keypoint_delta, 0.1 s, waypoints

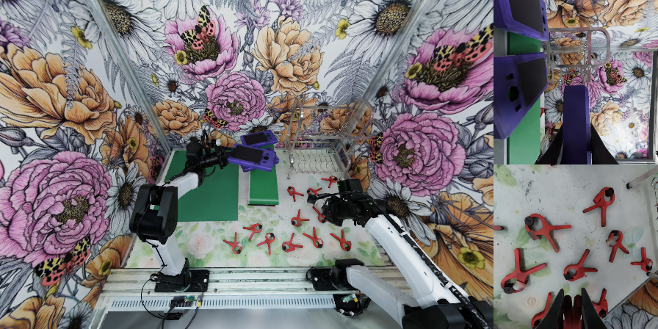R 332 656 298, -12 91 39, 42 -31 85, 18. L -49 528 523, 92 1 40, 1 -100 0, 22. Camera 796, 0 76 65, 100 0 0

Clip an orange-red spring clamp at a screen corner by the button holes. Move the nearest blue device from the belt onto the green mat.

R482483503501484537484491506 L498490505507521479508477479
